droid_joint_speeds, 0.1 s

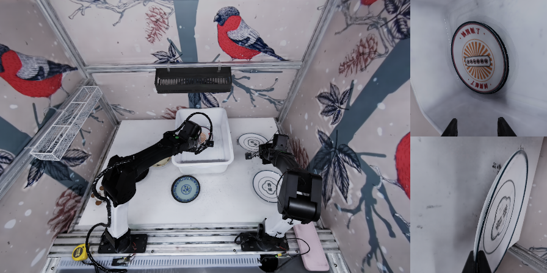R joints -14 92 54 -11 -16 -106, 409 -357 98, 66 13 -74, 74 9 67, 4. L joints -39 116 97 -30 -16 67, 449 3 160, 67 -15 -72, -71 12 -69, 37. Camera -121 -63 877, 64 1 -77, -1 -100 -2

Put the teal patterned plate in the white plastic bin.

[0.16, -0.21, 0.11, -0.01, 0.13, 0.21, 1.00, -0.14, -0.38, -0.17, -0.27, -0.07, -0.14, 0.60]
